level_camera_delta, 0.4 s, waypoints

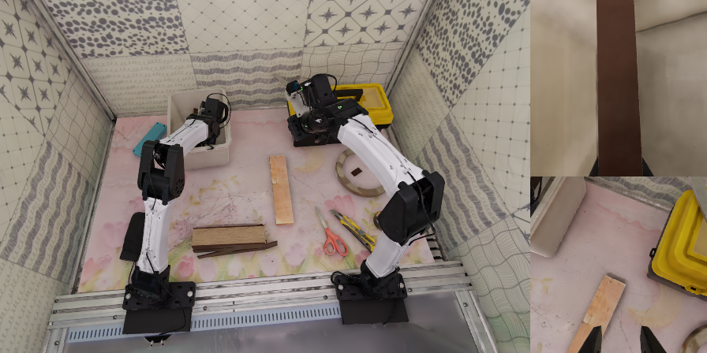R 92 659 581, -30 77 56, 87 -1 49, 31. L -261 861 707, -47 73 48, 87 47 14, 22. Camera 920, 0 85 52, 100 0 0

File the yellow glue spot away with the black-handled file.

R500488493503504504501 L495512496497501500478
